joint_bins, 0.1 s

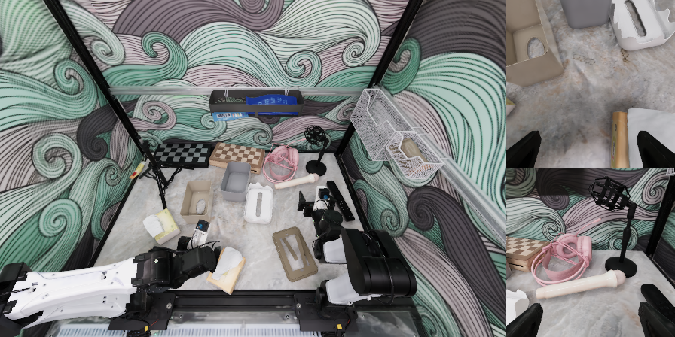R joints -2 90 11 74 -4 -1, 366 -308 142, 100 2 -9, 3 -100 1, 93. L joints -73 64 39 -39 -35 -46, 164 101 125, 65 -17 -74, -31 -95 -5, 93. Camera -58 -63 799, 65 0 -76, 0 -100 0

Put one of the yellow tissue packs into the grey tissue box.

128 128 128 128 128 128 255 123 142 140 125 138 127 255
